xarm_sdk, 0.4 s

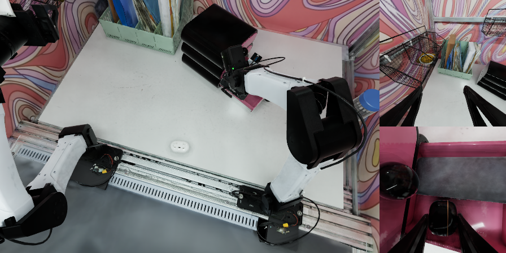R 382 -113 42, 54 -3 -84, -33 -93 -18, 47. L 198 362 387, 93 23 -27, 24 -97 0, 72. Camera -96 -66 696, 38 10 -92, 28 -96 0
right.set_servo_cartesian([382.1, -112.7, 42.5, -167.9, -30.5, -25.8])
right.set_gripper_position(421)
left.set_servo_cartesian([198.2, 362.1, 386.8, 179.3, -74.1, 14.6])
left.set_gripper_position(640)

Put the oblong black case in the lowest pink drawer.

right.set_servo_cartesian([384.6, -113.1, 43.8, -167.7, -31.3, -26.3])
right.set_gripper_position(206)
left.set_servo_cartesian([198.2, 362.2, 386.8, 179.2, -74.0, 14.8])
left.set_gripper_position(639)
